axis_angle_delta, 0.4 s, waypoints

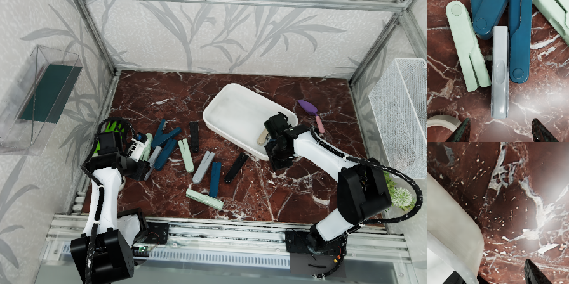R 277 -164 60, 12 5 -99, -94 -31 -13, 49. L 210 322 96, 40 -14 -91, -32 -95 0, 59. Camera -134 45 950, 47 2 -88, 6 -100 1

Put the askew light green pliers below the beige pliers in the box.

right position: 0.1 1.7 6.1; rotation: -0.06 0.03 1.00 7.9; gripper: 5.0
left position: 0.0 0.0 -0.1; rotation: 0.21 0.98 0.00 0.5; gripper: 5.9
